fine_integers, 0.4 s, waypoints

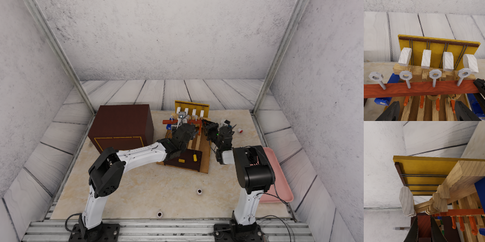R 488 -185 183, 89 46 -6, -3 -6 -100, 14. L 450 -80 208, 95 -11 -30, -9 -99 7, 69. Camera -129 -73 881, 67 1 -74, 0 -100 -1
48847,-18525,18290,-14702,8557,-8630,1405,45005,-7998,20780,24489,-527,17856,6922

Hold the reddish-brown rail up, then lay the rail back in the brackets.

48847,-18525,18290,-14692,8551,-8635,0,45693,-7553,21072,24451,-36,18061,6952
